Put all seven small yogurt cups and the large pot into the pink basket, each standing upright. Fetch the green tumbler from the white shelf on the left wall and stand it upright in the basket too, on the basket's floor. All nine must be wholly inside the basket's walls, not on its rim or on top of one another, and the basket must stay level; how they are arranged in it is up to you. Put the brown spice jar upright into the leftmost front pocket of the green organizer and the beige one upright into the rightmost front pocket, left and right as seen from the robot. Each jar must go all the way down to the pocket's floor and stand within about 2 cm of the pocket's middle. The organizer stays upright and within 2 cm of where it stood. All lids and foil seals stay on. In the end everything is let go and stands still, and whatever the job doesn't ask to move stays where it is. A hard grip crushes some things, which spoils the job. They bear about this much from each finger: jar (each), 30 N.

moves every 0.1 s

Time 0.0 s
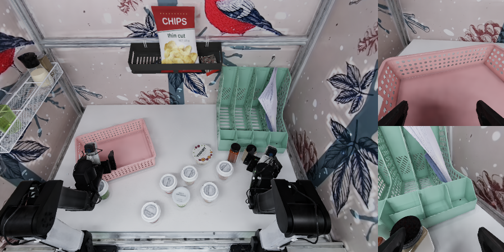C550 R579690371537519591592510461086 L401694375487528595599503513085

R500497500
R499495500498500501500
R498488500496501501500
R498481501496501502500
R495477502494502503500
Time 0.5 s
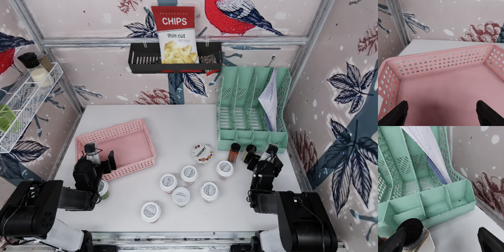C550 R578687371537521591592510461086 L401694375487528595599503513085

R493482501490502503500
R487489500485503504477
R484493498482504504477
R474501498478505505488
R468505497476506505500
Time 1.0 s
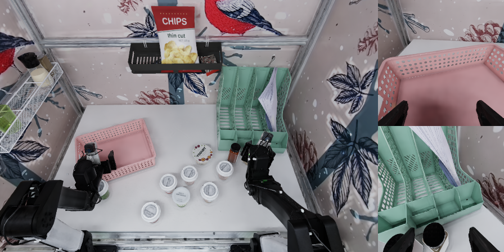C550 R569677374534535588592510461063 L401694375487528595599503513085

R462509497475507505500
R462513496474508505500
R465516494474509504500
R469513492476510503500
R478510491481510501500
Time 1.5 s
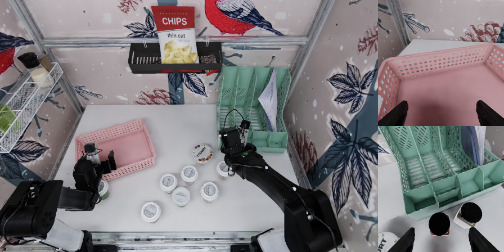C550 R549679377531560574591505458063 L401694375487528595599503513085

R486507490485509500500
R498506490490507499500
R504502492494506498500
R506499494498505498500
R504496498500504498500
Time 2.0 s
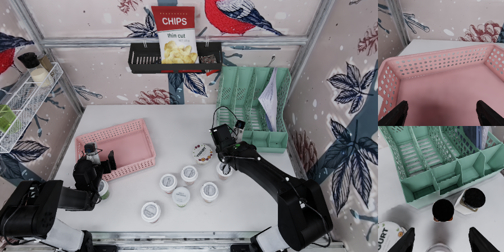C550 R546681374533568565589501453063 L401694375487528595599503513085

R503495500501503498500
R503494501501502498500
R502495501
R501496501
hold
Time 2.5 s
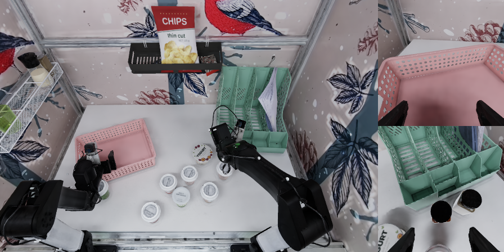C550 R547680374535567565588501452063 L401694375487528595599503513085

hold
hold
hold
R501509507
R503518513
R505526518
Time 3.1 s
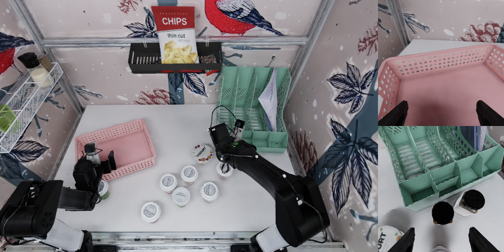C550 R546683376536567564587500451063 L401694375487528595599503513085

R506529520
R508529516
R506527512
R504524509502498502500
R503523508501498502500
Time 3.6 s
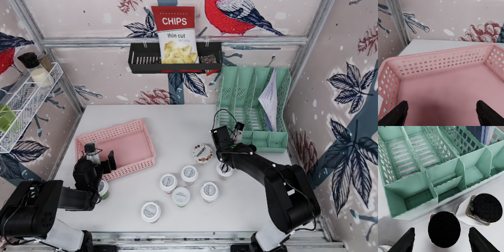C550 R549692381538567564586499450063 L401694375487528595599503513085

R502517506501498502500
R501511504501497502500
R501506502500497502500
R501505501
R502506500
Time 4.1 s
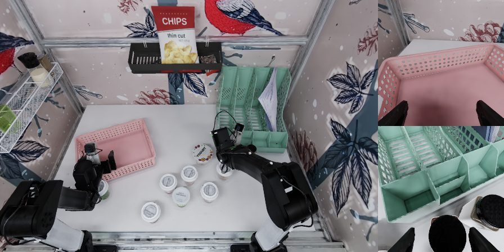C550 R549694382537566565587500450063 L401694375487528595599503513085

R502505500
R501505499
R500503499
hold
hold
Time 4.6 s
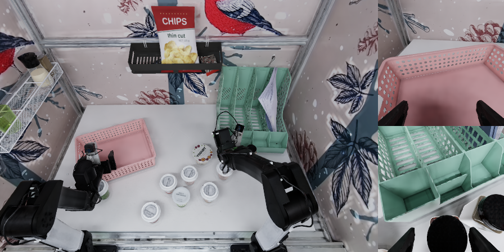C550 R550696382535568565588501452063 L401694375487528595599503513085

hold
hold
R501499499501501500495
R501499500501501500495
R501499500501501500494
R500498500501501500494
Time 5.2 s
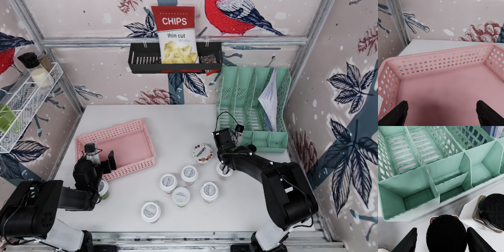C550 R550696382535568565588501452056 L401694375487528595599503513085

R500498500501501500494
R500498500501501500494
R500498500501500499494
R500498500501500499494
R500498500500500500494
